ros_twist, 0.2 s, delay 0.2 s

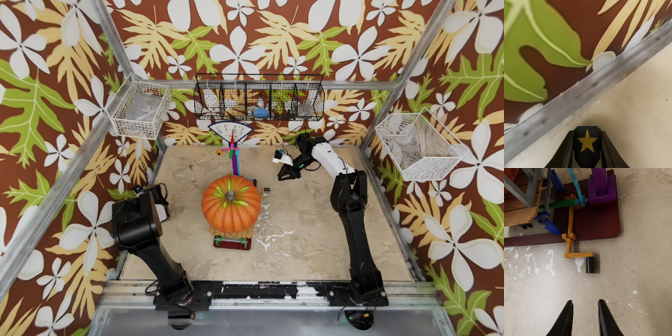R 458 -68 98, -13 67 -74, 97 -9 -25, 24. L 350 529 31, 49 61 -63, 79 -61 2, 25. Camera -118 66 881, 63 0 -78, 0 -100 0

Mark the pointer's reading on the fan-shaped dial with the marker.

right_twist: {linear: {x: 0.000, y: 0.000, z: 0.000}, angular: {x: 0.00, y: 0.00, z: 0.00}}
right_gripper: {position: 0.023}
left_twist: {linear: {x: 0.016, y: -0.072, z: 0.031}, angular: {x: 0.01, y: 0.05, z: -0.63}}
left_gripper: {position: 0.000}
